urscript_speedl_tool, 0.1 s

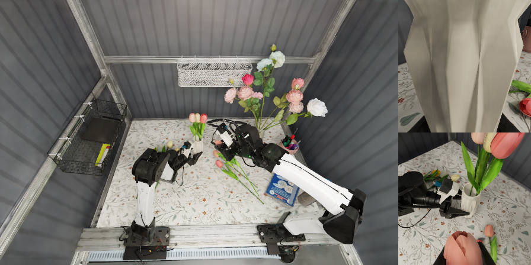R 89 598 420, -59 57 57, 68 -3 74, 26. L -12 808 533, 75 10 65, 65 -2 -76, 61. Camera 887, 0 77 64, 100 0 0

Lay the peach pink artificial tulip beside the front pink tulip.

speedl(in_tool([-0.214, 0.027, 0.174, 0.11, -0.56, -0.03]), a=5) # right
rq_move(198) # right
speedl(in_tool([0.000, 0.000, 0.000, 0.00, 0.00, 0.00]), a=5) # left
rq_move(102) # left
